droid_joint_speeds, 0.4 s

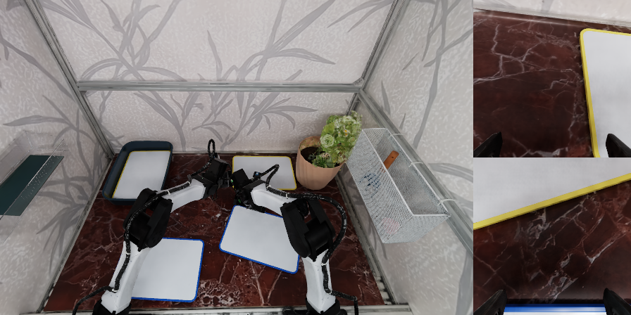R joints 30 119 81 -33 20 45, 425 -128 34, 45 -15 -88, -33 -95 -1, 83. L joints -33 136 103 -10 -17 -28, 544 9 56, 74 -13 -66, -3 -99 17, 84. Camera -121 -34 888, 69 -3 -73, -2 -100 2

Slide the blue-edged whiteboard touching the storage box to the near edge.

[0.00, -0.01, -0.01, 0.00, 0.00, 0.00, 0.08, 0.00, 0.00, 0.00, 0.02, 0.01, 0.01, 0.07]
